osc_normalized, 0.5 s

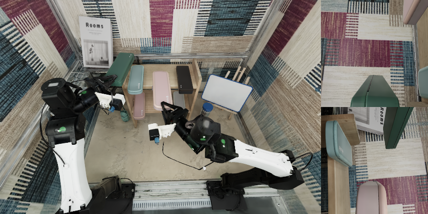R 211 40 502, 81 58 5, -1 -8 100, 19. L 291 221 568, 76 -65 -1, -2 0 -100, 26. Camera -106 58 904, 62 -1 -79, -3 -100 -1

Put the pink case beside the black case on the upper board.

[0.352, -0.011, 0.010, 0.010, 0.001, -0.042, 1.00, 0.000, 0.000, 0.000, 0.000, 0.000, 0.000, 1.00]
